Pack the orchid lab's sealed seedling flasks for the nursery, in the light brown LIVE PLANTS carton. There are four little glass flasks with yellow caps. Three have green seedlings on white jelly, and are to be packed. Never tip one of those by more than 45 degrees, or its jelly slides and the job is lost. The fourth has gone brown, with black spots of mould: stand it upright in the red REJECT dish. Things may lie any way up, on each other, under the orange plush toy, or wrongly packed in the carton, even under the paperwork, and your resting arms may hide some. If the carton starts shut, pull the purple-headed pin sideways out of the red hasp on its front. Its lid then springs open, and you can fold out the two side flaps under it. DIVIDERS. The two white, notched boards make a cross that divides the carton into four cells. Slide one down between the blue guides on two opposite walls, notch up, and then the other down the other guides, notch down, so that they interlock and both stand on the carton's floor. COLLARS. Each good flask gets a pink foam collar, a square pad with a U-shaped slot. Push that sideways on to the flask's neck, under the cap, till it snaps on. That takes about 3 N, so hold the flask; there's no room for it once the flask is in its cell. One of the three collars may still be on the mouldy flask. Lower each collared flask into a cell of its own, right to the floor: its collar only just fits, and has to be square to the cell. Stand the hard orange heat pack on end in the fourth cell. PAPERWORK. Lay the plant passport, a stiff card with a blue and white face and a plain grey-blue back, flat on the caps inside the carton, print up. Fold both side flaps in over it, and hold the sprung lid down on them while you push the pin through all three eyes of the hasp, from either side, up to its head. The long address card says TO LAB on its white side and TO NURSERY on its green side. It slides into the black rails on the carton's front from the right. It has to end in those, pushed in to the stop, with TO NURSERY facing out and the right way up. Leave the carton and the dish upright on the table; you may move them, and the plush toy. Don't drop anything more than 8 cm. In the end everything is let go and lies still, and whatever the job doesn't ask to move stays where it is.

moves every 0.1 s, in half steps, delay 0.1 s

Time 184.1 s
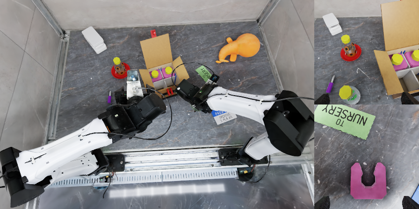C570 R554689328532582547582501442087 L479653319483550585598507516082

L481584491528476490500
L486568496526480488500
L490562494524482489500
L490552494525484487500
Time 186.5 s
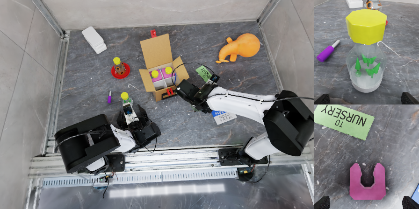C570 R554689328532582547582501442087 L468696315468536588594498535082

L497500503
L497500503
L497500503
L499498504
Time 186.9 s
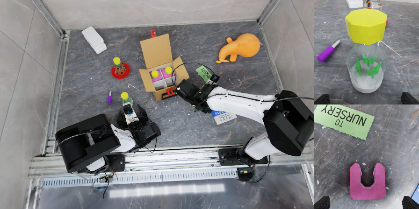C570 R554689328532583547582501442087 L467696315467536587594500535082

L501496504
L503496503
L503496503
L503496503
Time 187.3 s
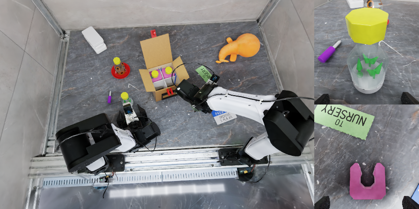C570 R554689328532583547582501442087 L467696315467536587594501535082

L502496501
L501496502
hold
hold
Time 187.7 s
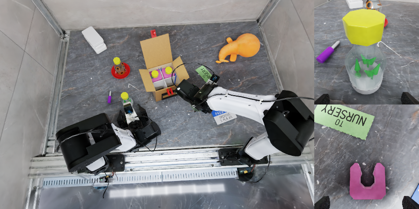C570 R554689328532583547582501442087 L468696316467536587594501535082

hold
R500516506500498500500 L499500502
R499530513500496500500 L497502505500502500500
R504548513 L498502513501502498500
R506554515500498500500 L497504518501504498500
R503540512 L495508520
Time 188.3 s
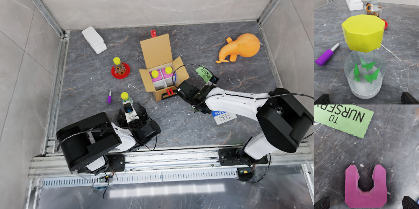C570 R556696328533583545581499442087 L467696318466534588593499537082

R499524511 L500508521498508499500
R494506510 L502508522497510497500
R494500508 L503510524496510495500
R495498505 L503512524496510495500
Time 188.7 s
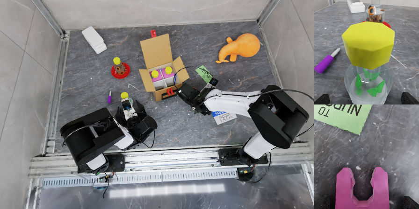C570 R556699329532583546581501442087 L464696321465533588593500537082

R497498505 L505510526496510495500
L506508521496510495500
L505508519496510495500
L506508513497508497500
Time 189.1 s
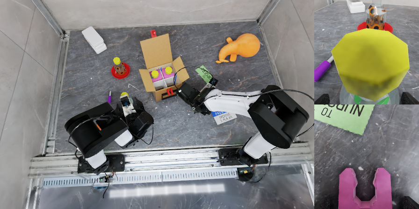C570 R556699329532583547582501442087 L463697325465534587593500537082

L504508507497508497500
L507508502499508496500
L509506502498508494500
L508508498496508495500
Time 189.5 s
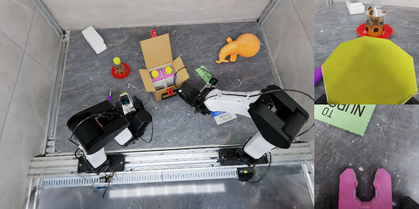C570 R556699330532583547582501443087 L463697327465533588593501536082

L508506498496508495500
L508506498496506495500
L506504498499506496500
L506502500
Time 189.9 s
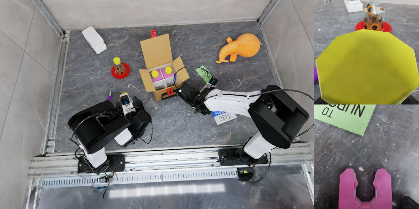C570 R556699330532583547582501443087 L463698326468535588594500534082

hold
hold
hold
hold
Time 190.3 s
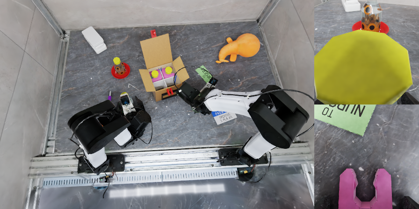C570 R556699330532583547582501443087 L464698326469535589594498533082

R498500501500502500460 L498502499499498502460
R498500501500502500460 L498502499499498502460
R498500501500502500460 L498500499498498501460
R500500500500500500460 L499500498498500501460
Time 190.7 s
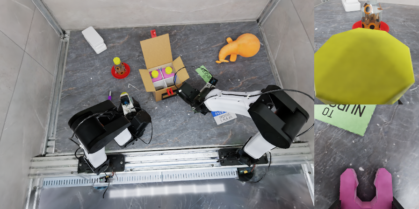C570 R556699330532583547582501443053 L464698326469535589594499533050

R500500500499500498460 L499500498498500501460
R500500500499500498460 L498500499498500501460
hold
hold
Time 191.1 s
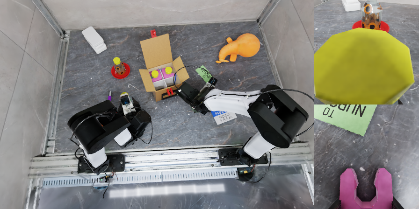C570 R555699330532583546582500443053 L464698326469535588594499533050

hold
hold
hold
R501480498 L498490499499500502490
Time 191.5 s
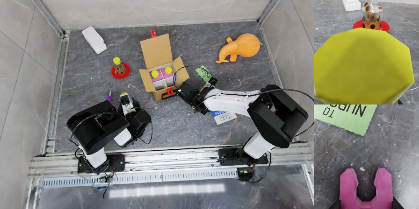C570 R556699330532583546582500443053 L464698326469536588594500533050

R501458498 L495480497497500505490
R486436487501488502490 L488456495495500505490
R471418479501474504490 L482434497
R453422451502446506490 L479420498499506502490
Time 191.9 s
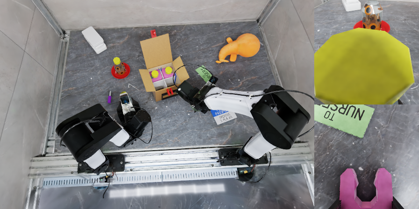C570 R555693329531583546583499445053 L463692326469537588594501533050

R439438426501420502490 L477424494498514507490
R434456400499400498490 L498440486494538510490
R433464390498390494490 L524452481495558512490
R427460390499386496490 L549462476494574510490
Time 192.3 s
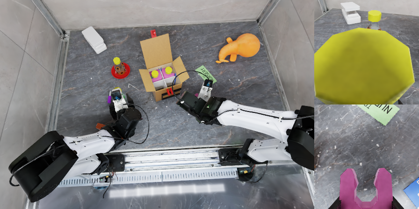C570 R546684314509583555599499485053 L460681323480538591598500521050

R421456391500386500490 L563464474494582508490
R423458391500386500490 L576448474499590504490
R429464389499388498490 L584436472502596501490
R425462399502396501490 L586434465504600501490
